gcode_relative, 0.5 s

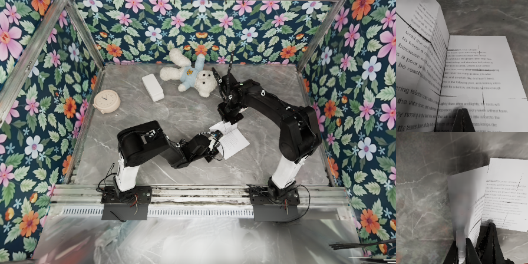R 306 -105 107, 8 18 -98, -81 -56 -17, 8. L 226 -79 15, 49 -69 -53, -82 -58 -1, 0. Camera -174 14 906, 47 0 -88, 1 -100 0

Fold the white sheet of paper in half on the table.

T1 G91 G1 X-52.7 Y-35.9 Z-5.2 A8.0 B-10.9 C-0.9 S0.0
T2 G91 G1 X-3.5 Y3.8 Z17.6 A0.0 B0.1 C0.0 S0.0
